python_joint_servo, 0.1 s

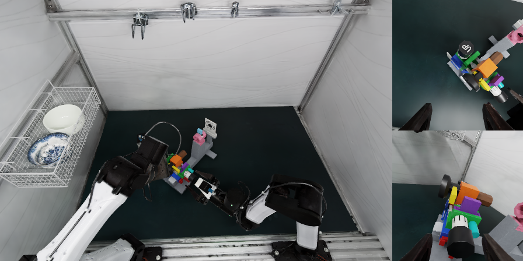R joints 63 111 31 82 12 -19, 238 82 137, 63 77 3, 73 -61 32, 61. L joints -35 61 73 -71 -20 -40, 230 216 257, 59 0 -81, 15 -98 10, 65. Camera -129 82 875, 64 -2 -77, -4 -100 -1
right.servo_j([1.092, 1.933, 0.535, 1.440, 0.215, -0.334])
right.gripper.move(0.061)
left.servo_j([-0.616, 1.066, 1.275, -1.233, -0.343, -0.691])
left.gripper.move(0.065)

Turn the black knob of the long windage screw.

right.servo_j([1.077, 1.935, 0.544, 1.422, 0.207, -0.347])
left.gripper.move(0.066)
